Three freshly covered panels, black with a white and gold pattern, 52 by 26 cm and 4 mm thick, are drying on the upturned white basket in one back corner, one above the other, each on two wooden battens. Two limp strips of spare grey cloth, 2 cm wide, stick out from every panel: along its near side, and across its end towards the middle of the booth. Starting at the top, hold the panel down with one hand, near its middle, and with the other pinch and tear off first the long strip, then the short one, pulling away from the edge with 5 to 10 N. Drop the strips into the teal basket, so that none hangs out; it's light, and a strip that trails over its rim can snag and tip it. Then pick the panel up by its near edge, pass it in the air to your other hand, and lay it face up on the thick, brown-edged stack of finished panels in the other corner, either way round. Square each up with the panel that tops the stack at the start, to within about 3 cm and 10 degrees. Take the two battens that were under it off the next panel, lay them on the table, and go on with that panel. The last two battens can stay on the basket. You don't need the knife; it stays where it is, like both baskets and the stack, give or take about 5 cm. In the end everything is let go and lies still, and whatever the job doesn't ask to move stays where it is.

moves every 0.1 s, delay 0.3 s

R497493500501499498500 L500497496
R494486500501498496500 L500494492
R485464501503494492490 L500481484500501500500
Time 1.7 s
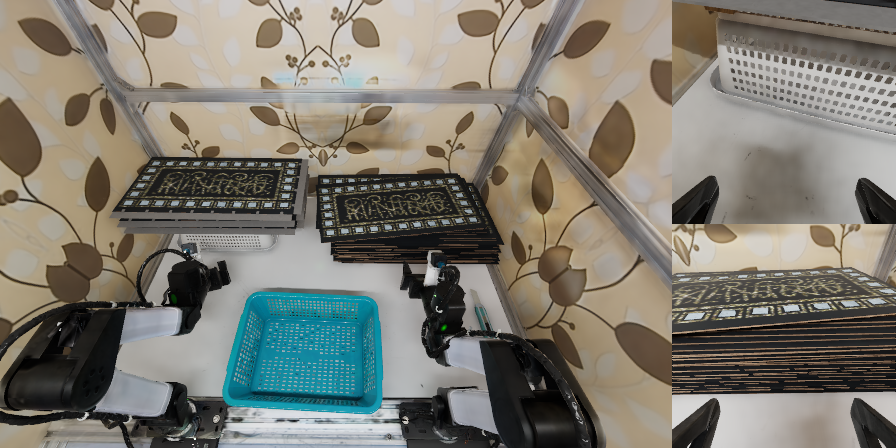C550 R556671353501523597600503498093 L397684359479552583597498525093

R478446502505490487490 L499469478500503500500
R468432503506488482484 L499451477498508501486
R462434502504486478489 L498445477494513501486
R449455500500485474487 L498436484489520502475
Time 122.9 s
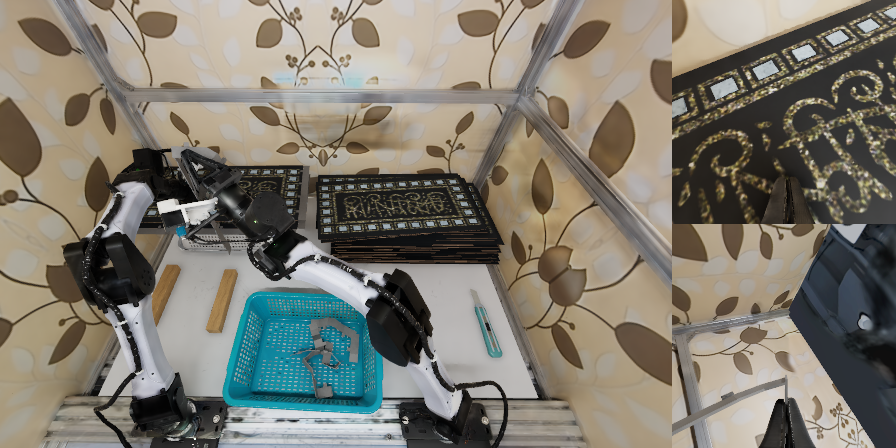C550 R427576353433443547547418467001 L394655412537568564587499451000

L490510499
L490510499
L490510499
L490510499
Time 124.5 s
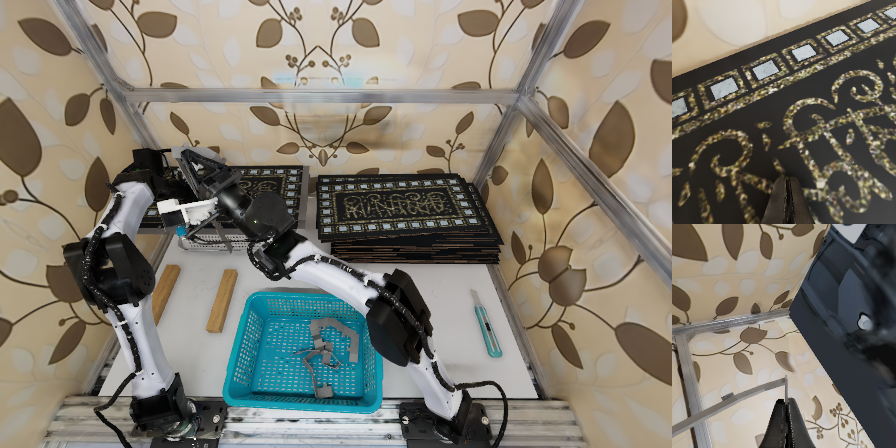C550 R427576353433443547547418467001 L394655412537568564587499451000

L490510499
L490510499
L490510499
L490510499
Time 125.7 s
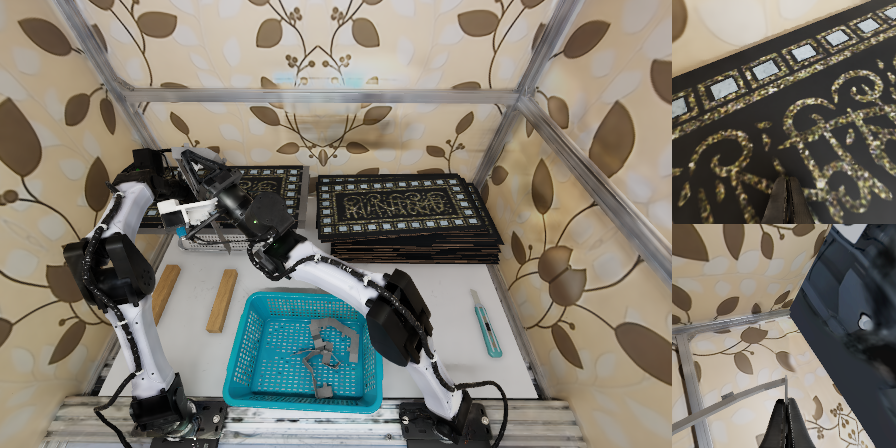C550 R427576353433443547547418467001 L394655412537568564587499451000

L490510499
L490510499
L490510499
L490510499
L490510499
L490510499
L490510499
L490510499
L490510499
L489510499
L490510499
L490510499
L490510499
L490510499
L490510499
L490510499
L490510499
L490510499
R504500495499499498500 L490510499
R508500491498499496500 L490510499
R521498477494498490500 L490510499
R537481461493497488500 L490510499
R555464444491495484500 L490510499
R562456433491494483500 L490510499
R560469429488493478500 L490510499
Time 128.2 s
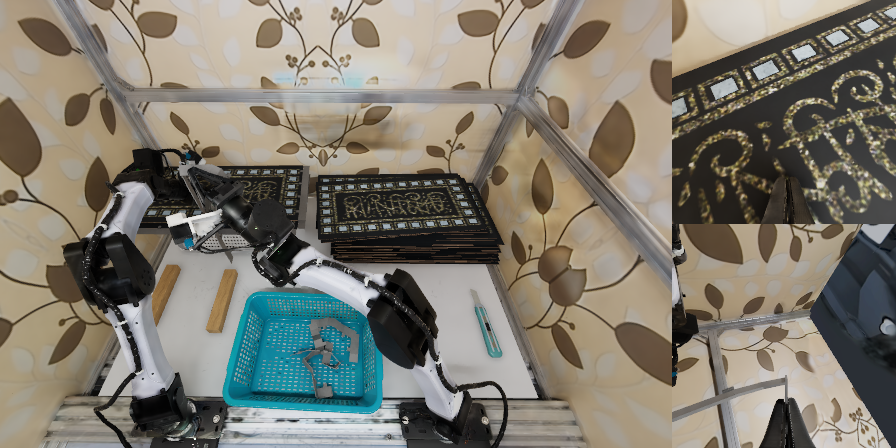C550 R427588353426456551536410475001 L394655412537568564587499451000

R553492431484493472500 L489510499
R546514436481493466500 L490510499
R544528440479493462500 L490510499
R545532443479494462500 L489510499
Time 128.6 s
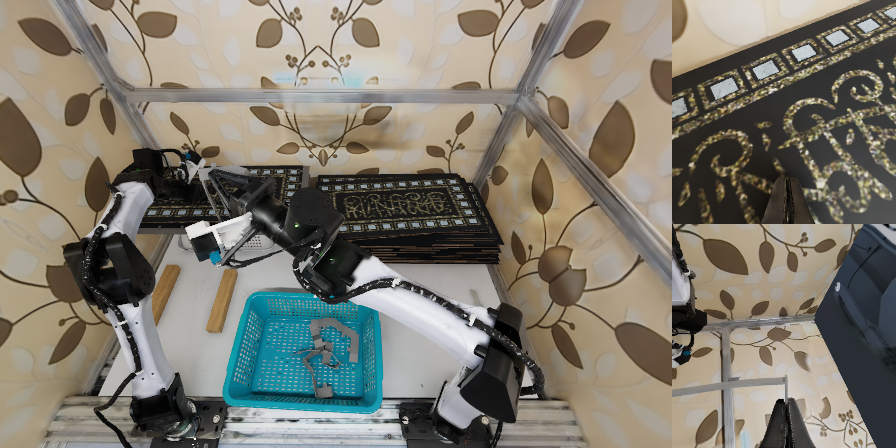C550 R448572333418471550524404484001 L394655412537568564587499451000

R549531443481494464500 L490510499
R545545452482496467500 L490510499
R539559462484497469500 L490510499
R528579477486499471500 L490510499
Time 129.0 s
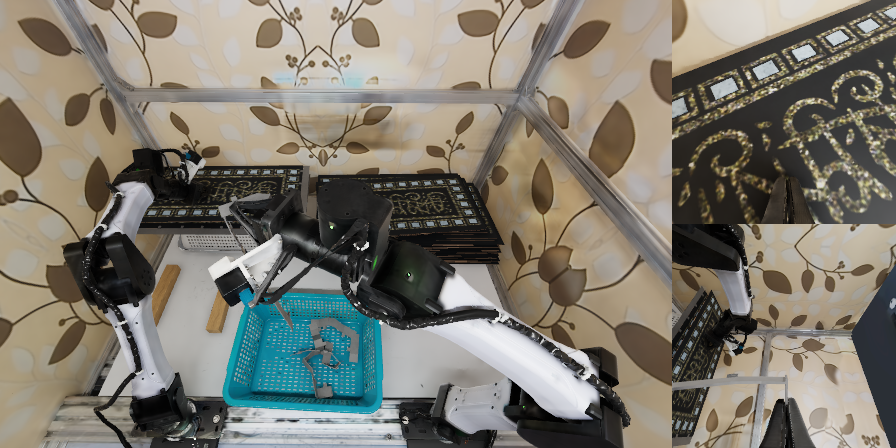C550 R460574315411507546494400502001 L394655412537568564587499451000

R519589487487500474500 L490510499
R513593492489501477500 L490510499
R509586494491501481500 L490510499
R508576494493501485500 L490510499
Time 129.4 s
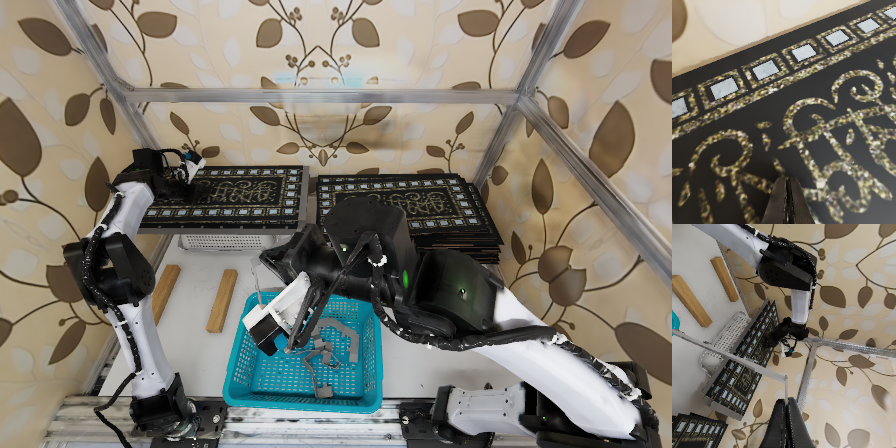C550 R469592305416539538464408516001 L394655412537568564587499451000

R506570495493500487500 L490510499
R503566496494500489500 L490510499
R500566497494500489500 L489510499
R498567498494500489514 L490510499
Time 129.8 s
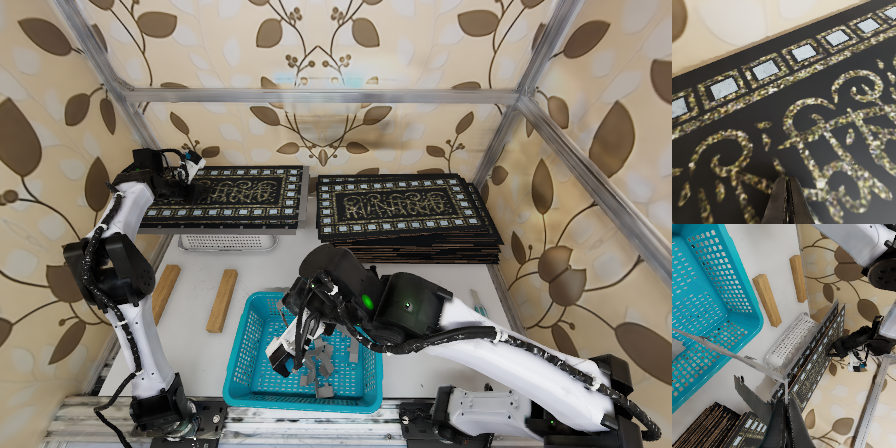C550 R472626304432566532440425528001 L394655412537568564587499451000

R496566499495500489506 L490510499
R496548499496500493510 L490510499
R496532500498500496505 L490510499
R495509504500501500519 L490510499
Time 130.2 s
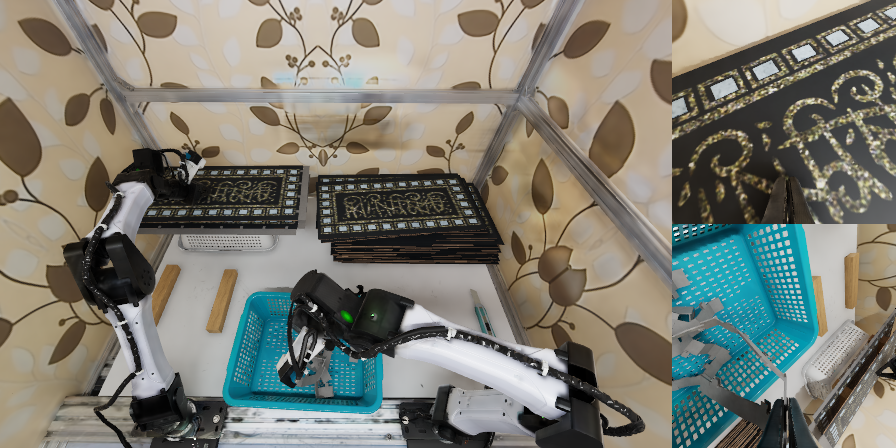C550 R473652303444579526429438533006 L394655412537568564587499451000

R496497507502503502513 L490510499
R496485522505507504513 L490510499
R496477537507511505507 L490510499
R494468556511518508500 L490510499
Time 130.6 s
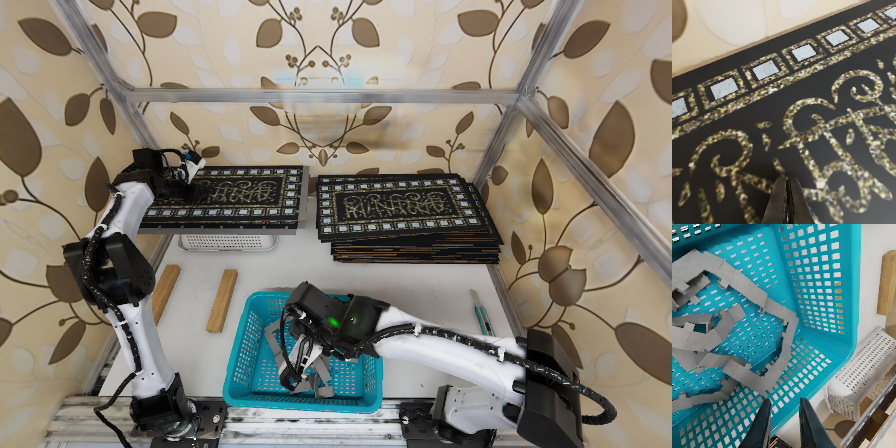C550 R473663303450583524425445535022 L394655412537568564587499451000

R492461570515523511500 L490510499
R491463573519528513500 L490510499
R492468574522532515500 L490510499
R492474573524536516500 L490510499
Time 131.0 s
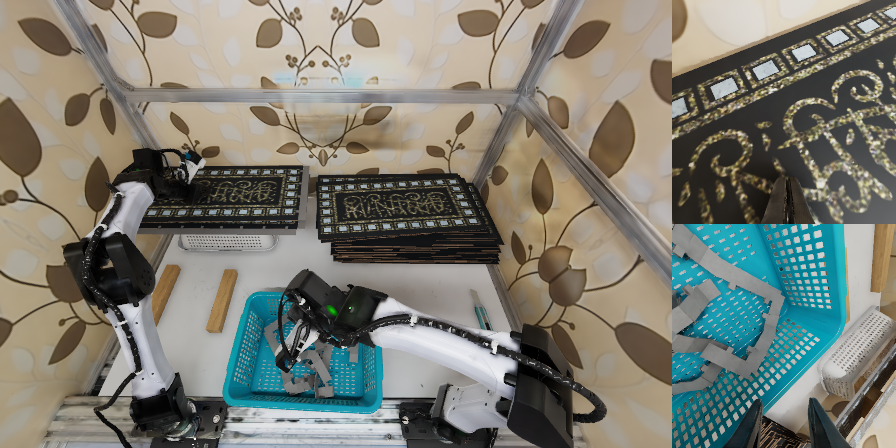C550 R472660314450580534431440540031 L394655412537568564587499451000

R493475574526539518500 L490510499
R495475576528541520500 L490510499
R496471577530542522500 L490510499
R498467575530541522500 L490510499
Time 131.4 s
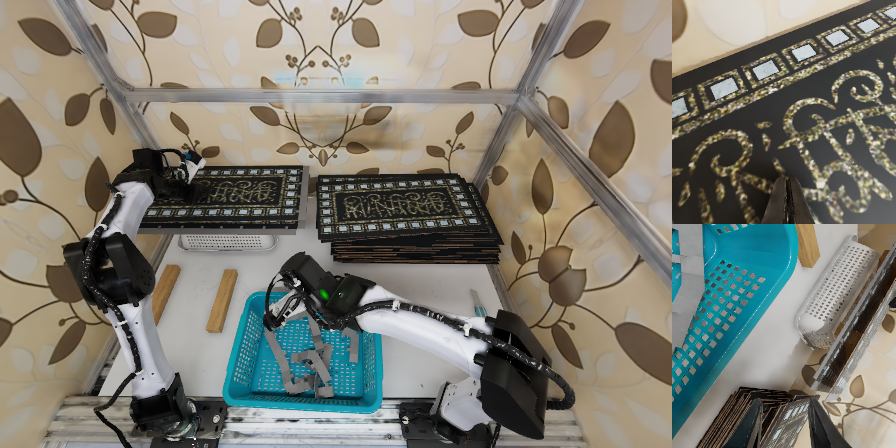C550 R469656334457566562449426544031 L394655412537568564587499451000

R499463572529539523500 L490510499
R502466561525532520500 L490510499
R504472552520525517500 L490510499
R506479539514517513500 L490510499
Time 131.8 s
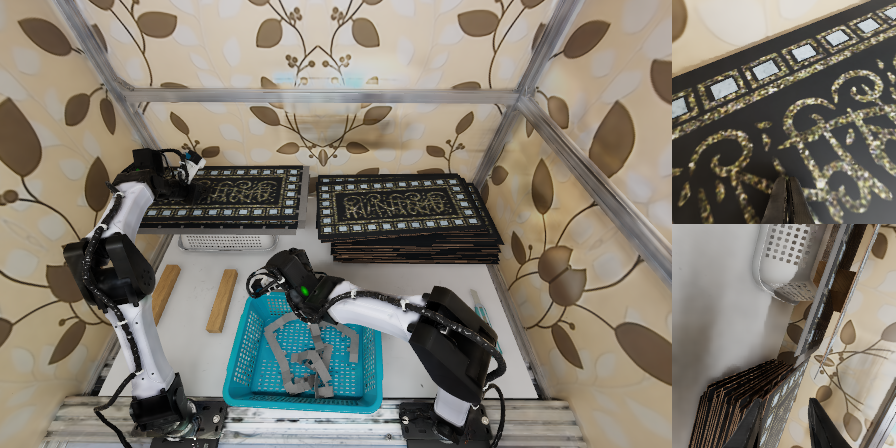C550 R466659355478545587473412539031 L394655412537568564587499451000

R505484530510510510500 L490510499
R503486520507506507500 L490510499
R501487515505504506500 L490510499
R499486510505503505500 L490510499
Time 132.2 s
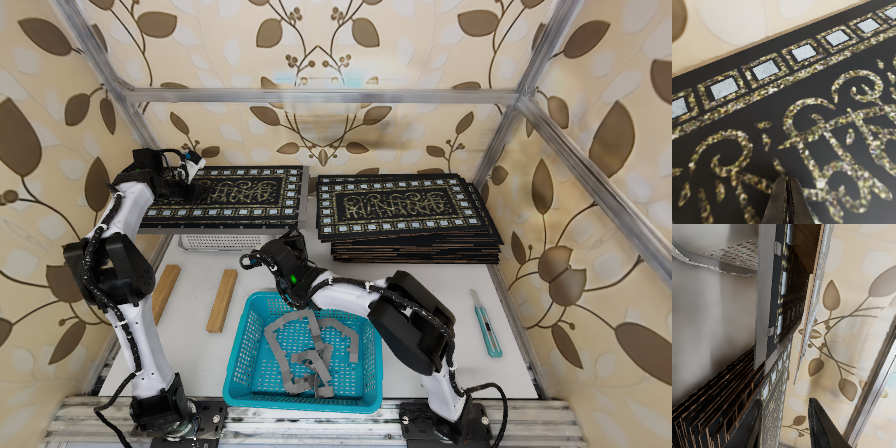C550 R466657370494529596491404528031 L394655412537568564587499451000

R499486507504502504500 L490510499
R499486505504502503500 L490510499
R500487505503502503500 L490511499
R500487505503502503500 L490510499
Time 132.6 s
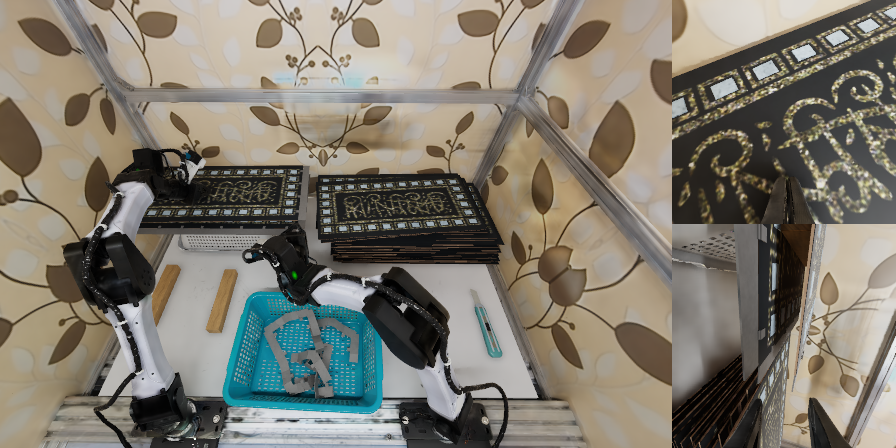C550 R467657374496526596494404526031 L394655412537568564587499451000

R500488505503502503500 L490510499
R500489504503502502500 L490510499
R501493503 L490510499
R501497501 L490510499
